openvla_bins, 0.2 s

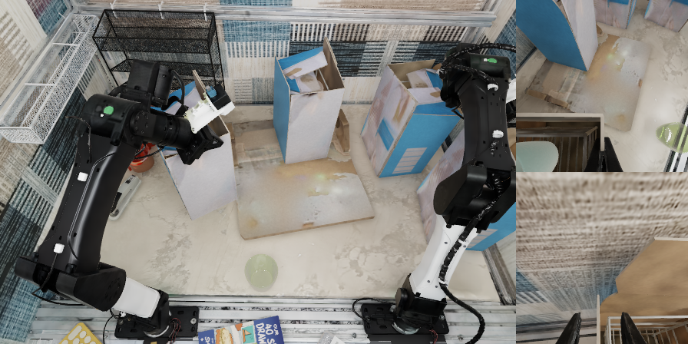R 585 -124 708, 93 27 24, -10 83 -55, 34. L -87 -62 662, 61 10 79, 48 74 -47, 3. Camera 861, -2 -56 -83

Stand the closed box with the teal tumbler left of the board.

128 128 128 128 128 128 92 118 115 139 128 129 130 0
